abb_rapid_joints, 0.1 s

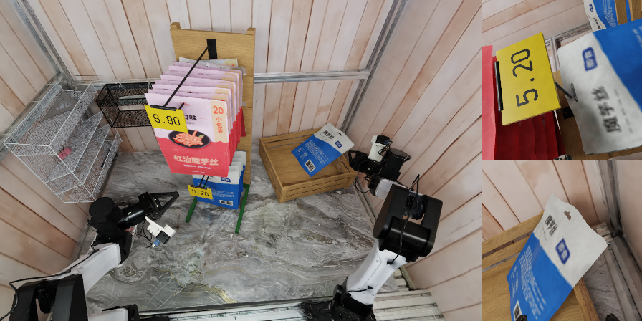R joints -31 108 66 19 -32 10, 493 -506 174, 94 4 -34, -9 -93 -37, 50. L joints 4 76 28 53 68 107, 311 170 253, 43 -90 2, 33 13 -93, 2. Camera -94 -9 858, 66 -4 -75, -8 -100 -1
T_ROB_R: MoveAbsJ [-31.4,108.4,66.4,19.3,-31.9,10.0], vmax, fine, tool0;
T_ROB_R: g_MoveTo 49.7;
T_ROB_L: MoveAbsJ [4.3,76.4,27.9,52.8,68.4,106.6], vmax, fine, tool0;
T_ROB_L: g_MoveTo 2.2;

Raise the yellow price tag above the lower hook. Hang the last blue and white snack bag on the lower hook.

T_ROB_R: MoveAbsJ [-32.1,114.7,69.8,19.5,-31.7,8.6], vmax, fine, tool0;
T_ROB_R: g_MoveTo 50.1;
T_ROB_L: g_MoveTo 2.0;
